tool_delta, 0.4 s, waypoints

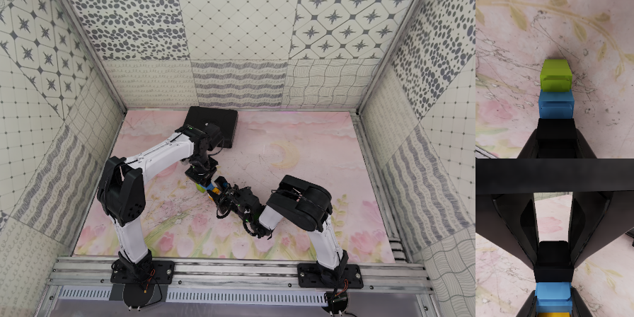R -112 829 438, -76 19 62, 63 0 78, 31. L -137 800 458, 1 100 0, 62 0 79, 31. Camera 898, -2 82 57, 100 2 0

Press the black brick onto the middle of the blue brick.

R500500500500500500469 L500499530507500500469
